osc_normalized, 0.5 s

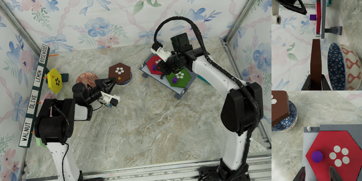R 500 -96 143, 43 46 -78, 72 -69 -1, 37. L 463 133 103, 57 -82 -6, -6 3 -100, 15. Camera 3 52 853, 47 -2 -88, -9 -100 -2

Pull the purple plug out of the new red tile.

[-0.005, -0.002, -0.001, 0.000, 0.000, 0.000, 0.18, -0.002, -0.004, -0.007, 0.000, 0.000, 0.000, 1.00]
